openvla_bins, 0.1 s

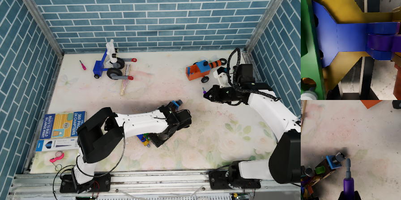R 250 -18 818, -49 4 87, 86 14 48, 11. L 37 175 839, -11 41 91, 75 -57 34, 40. Camera 833, -1 -51 -86

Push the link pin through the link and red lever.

128 128 128 128 128 128 0 127 129 127 127 127 129 146
